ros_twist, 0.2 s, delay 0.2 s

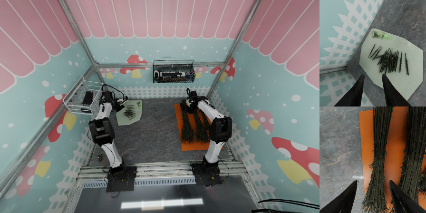R 424 -229 140, 28 12 -95, -3 -99 -13, 69. L 516 361 157, 62 -24 -75, -73 -54 -43, 39. Camera -126 55 884, 65 -4 -76, -5 -100 2

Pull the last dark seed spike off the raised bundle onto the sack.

right_twist: {linear: {x: 0.002, y: 0.000, z: -0.002}, angular: {x: 0.01, y: -0.01, z: 0.00}}
right_gripper: {position: 0.070}
left_twist: {linear: {x: 0.000, y: 0.000, z: 0.001}, angular: {x: -0.01, y: 0.01, z: 0.00}}
left_gripper: {position: 0.039}
